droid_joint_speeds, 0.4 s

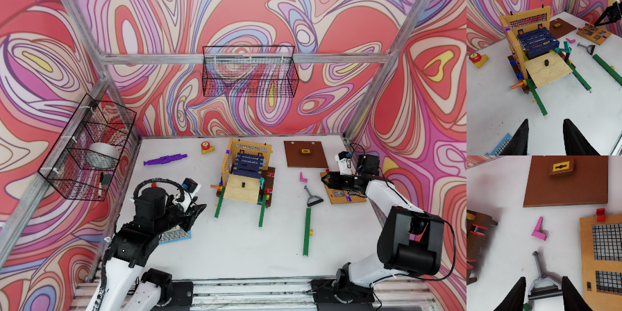R joints -15 90 56 -24 -27 -6, 384 -332 119, 59 32 -74, 8 -94 -34, 38. L joints -18 39 45 -40 21 13, 215 171 258, 64 -57 -52, -66 -75 1, 34. Camera -119 63 905, 63 -1 -77, -2 -100 -1

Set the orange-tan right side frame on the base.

[-0.08, 0.48, 0.71, -0.72, 0.48, -0.28, 0.60, 0.00, 0.00, 0.00, 0.00, 0.00, 0.00, 0.63]
